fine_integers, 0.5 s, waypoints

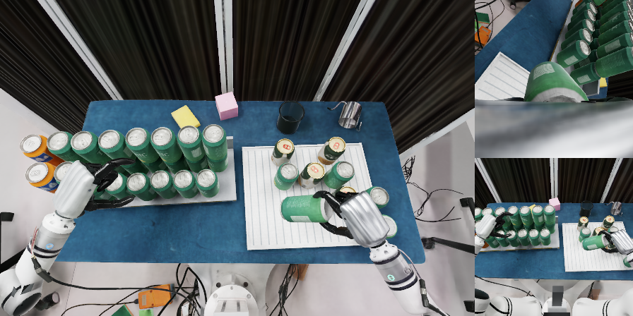R 315 -212 253, 18 78 -60, 71 32 63, 62, tips -26 85 132, -36 135 143, -42 84 99, -60 84 95, -65 80 62. L 358 227 319, 18 -89 -41, 63 -21 75, 89, tips 20 74 139, 30 151 143, 34 83 89, 46 79 72, 62 74 65. Camera 198 -12 861, 38 0 -93, 1 -100 0
31548,-21174,25281,-11528,-23850,-12920,6195,-2640,8462,13153,-3599,13519,14310,-4162,8372,9940,-5997,8390,9502,-6502,7984,6244,35766,22747,31912,18347,7954,-2655,8911,1954,7439,13911,3039,15134,14275,3414,8294,8891,4587,7854,7214,6223,7351,6547

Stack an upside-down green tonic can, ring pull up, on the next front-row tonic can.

33356,-10960,29324,-8262,-18558,-18755,1450,-2641,8459,13156,-3600,13499,14309,-4159,8371,9934,-5991,8386,9491,-6502,7984,6243,34598,13003,32091,14497,6491,-4185,9631,1951,7466,13897,3042,15106,14280,3412,8295,8888,4585,7854,7211,6223,7351,6547
